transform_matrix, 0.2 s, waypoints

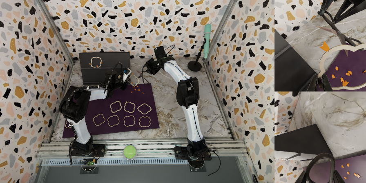R 541 -32 142, 39 58 -71, -46 -54 -70, 39. L 450 91 132, 72 -54 -43, -66 -73 -19, 7. Camera -199 -11 928, 56 4 -82, 3 -100 -2
right matrix: 0.796 -0.460 0.393 0.541 -0.602 -0.543 0.585 -0.032 -0.055 -0.702 -0.710 0.142; gripper: 0.039
left matrix: 0.213 -0.658 0.722 0.450 -0.420 -0.729 -0.540 0.091 0.882 -0.188 -0.432 0.132; gripper: 0.007

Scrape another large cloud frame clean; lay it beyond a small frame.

right matrix: 0.797 -0.458 0.394 0.541 -0.602 -0.544 0.585 -0.032 -0.054 -0.703 -0.709 0.142; gripper: 0.000
left matrix: 0.209 -0.677 0.705 0.447 -0.423 -0.713 -0.559 0.087 0.882 -0.182 -0.435 0.135; gripper: 0.000
